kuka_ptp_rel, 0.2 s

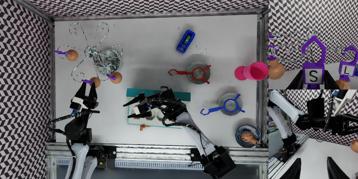R joints 37 109 71 37 -74 -4, 269 102 256, -34 94 0, 94 34 4, 45. L joints 0 66 30 46 16 -2, 382 261 292, 95 -27 14, -27 -96 0, 31. Camera 377 -4 1071, -2 10 -99, -1 -100 -10

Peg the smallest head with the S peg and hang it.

R: GRIP(45.0)
L: PTP_REL {A1 0.00, A2 -0.05, A3 0.05, A4 -0.09, A5 -0.02, A6 0.01}
L: GRIP(0.0)
